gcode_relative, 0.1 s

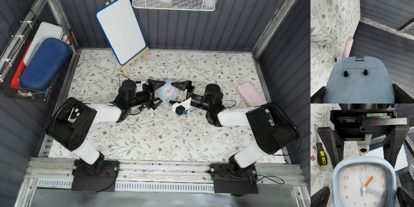R 309 -30 165, 41 90 -14, 38 -2 93, 93. L 320 19 162, 47 -86 -21, 36 -3 93, 88. Camera -169 45 885, 51 0 -86, 3 -100 1

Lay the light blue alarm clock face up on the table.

T1 G91 G1 X0.0 Y0.0 Z0.0 A0.0 B0.0 C0.0 S93.3
T2 G91 G1 X0.0 Y0.0 Z0.0 A0.0 B0.0 C0.0 S47.5
